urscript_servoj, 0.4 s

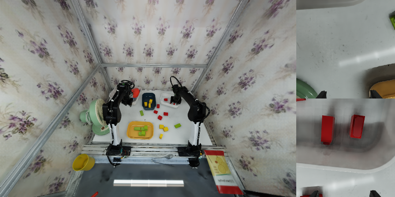R joints 10 124 112 -70 7 22, 444 -231 110, 17 -7 -98, -19 -98 4, 49. L joints -8 116 111 -86 1 10, 374 256 155, -1 -1 -100, -28 -96 1, 43. Camera -148 66 854, 66 -1 -75, 1 -100 2
servoj([0.1815, 2.1669, 1.9556, -1.2276, 0.1206, 0.3790]) # right
rq_move(115) # right
servoj([-0.1349, 2.0211, 1.9307, -1.4947, 0.0191, 0.1715]) # left
rq_move(133) # left

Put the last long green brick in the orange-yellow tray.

servoj([0.1838, 1.8972, 1.5837, -1.1551, 0.0907, 0.1652]) # right
rq_move(21) # right
